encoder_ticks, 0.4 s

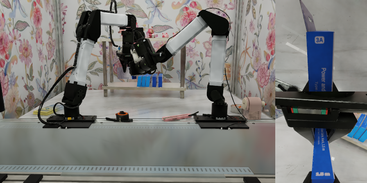R joints 74 88 48 15 43 15, 228 58 187, 84 44 -31, 48 -87 6, 23. L joints -39 108 108 -87 -6 -69, 291 96 187, 10 7 -99, 51 -86 -1, 21. Camera -1071 -17 333, 98 4 -19, 4 -100 -1
2891,3052,2589,2217,2542,2221,23,1607,3280,3272,1058,1979,1261,21

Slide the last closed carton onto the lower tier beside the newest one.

2890,3050,2590,2209,2543,2218,20,1601,3283,3275,1057,1979,1262,50
